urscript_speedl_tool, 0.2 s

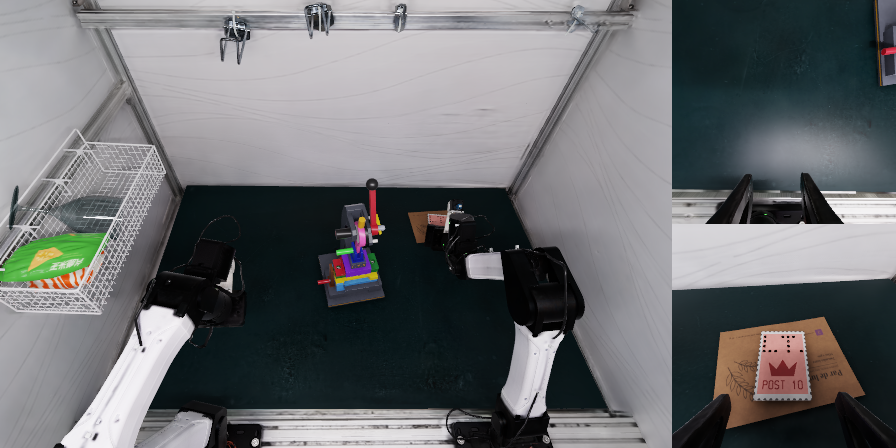R 333 819 660, 9 51 86, 100 0 -10, 83. L -219 697 333, 0 94 34, 100 0 2, 40. Camera 877, 1 77 64, 100 -1 0

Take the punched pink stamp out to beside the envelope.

halt
